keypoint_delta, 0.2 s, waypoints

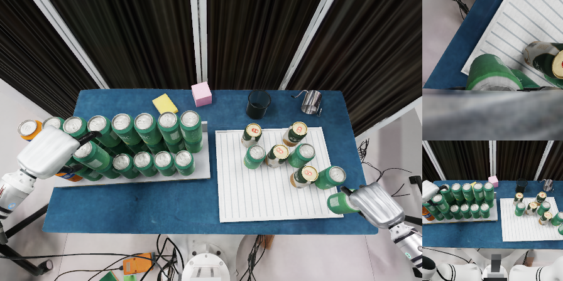R 429 694 86, -10 99 10, -57 -14 81, 62, tips -26 85 132, -36 135 143, -42 84 99, -60 84 95, -65 80 62. L -313 546 191, 38 90 21, 57 -40 71, 89, tips 20 74 139, 30 151 143, 34 83 89, 46 79 72, 62 74 65. Camera 861, 0 93 38, 100 0 0

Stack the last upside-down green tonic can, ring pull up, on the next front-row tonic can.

R494472496461493543515503466i500500500m500500500r500500500 L510507495524479500522498494t500501500i500499500
